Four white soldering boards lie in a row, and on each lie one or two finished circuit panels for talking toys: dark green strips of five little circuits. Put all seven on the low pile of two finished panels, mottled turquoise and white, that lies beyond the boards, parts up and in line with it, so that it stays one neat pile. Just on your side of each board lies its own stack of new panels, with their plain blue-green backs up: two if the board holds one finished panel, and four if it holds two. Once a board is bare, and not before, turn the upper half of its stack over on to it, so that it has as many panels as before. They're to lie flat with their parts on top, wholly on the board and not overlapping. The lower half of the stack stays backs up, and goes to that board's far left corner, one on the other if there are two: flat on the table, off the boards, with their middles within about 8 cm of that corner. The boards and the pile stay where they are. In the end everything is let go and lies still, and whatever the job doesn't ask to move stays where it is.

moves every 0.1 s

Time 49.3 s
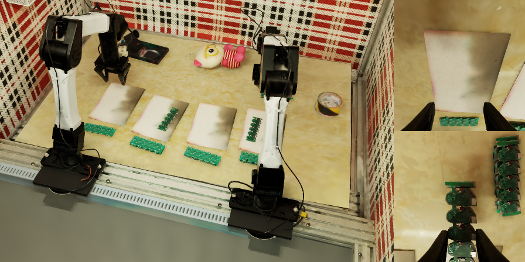C547 R562753537509596527598496482033 L425747537498600499596501473058

R533485530510491502490
R525483527510493502490
R527483525510493501490
R526484525510492501490
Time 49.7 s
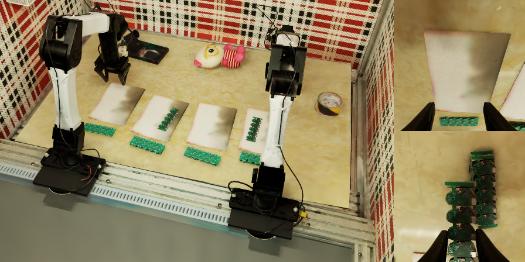C547 R573753540507596527599497484033 L425747537498600499596501473058

R527485527510491501490
R523486525510492501490
R520488522510493501490
R514489521510493501490
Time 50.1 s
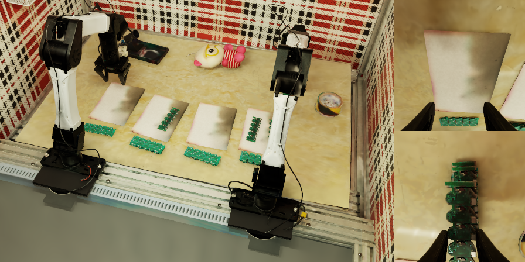C547 R581754542506596527599498487033 L425747537498600499596501473058

R511489523510493501490
R509488523510494501490
R505489521510495500490
R502490519511496500490
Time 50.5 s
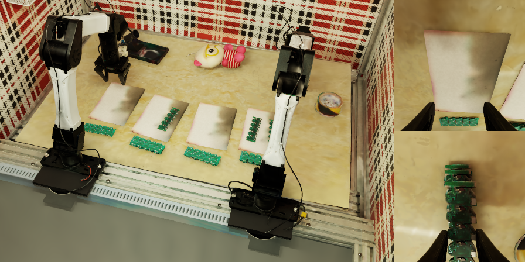C547 R584756543504596526599498490033 L425747537498600499596501473058

R500491519511496500490
R500492519511497500490
R500493519511497500490
R500494520511497500490
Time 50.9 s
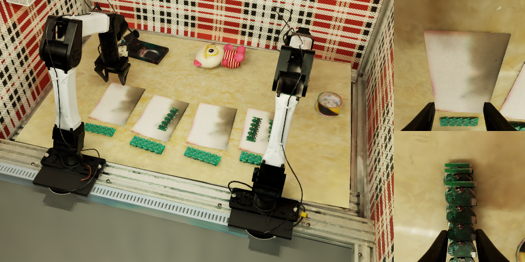C547 R584758543504596526600498490033 L425747537498600499596501473058

R500495520511497500490
R500493520511497500490
R500492519511497500490
R500490519511497500490
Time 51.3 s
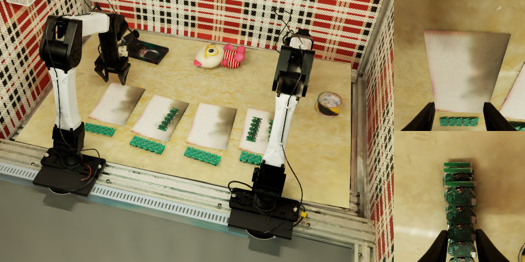C547 R584759543504596526600498490033 L425747537498600499596501473058

R500489519511497500490
R500488520511497500490
R500487520511497500490
R500487518510498500490
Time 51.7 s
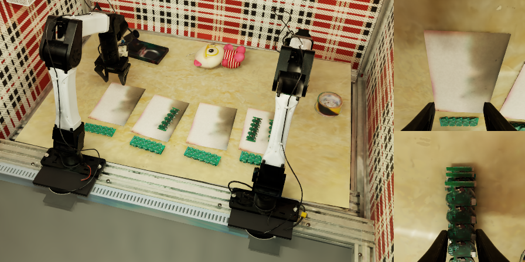C547 R583759545503595530600499491033 L425747537498600499596501473058

R501489514508498500490
R501490510506499500490
R502491507504499499490
R502493503
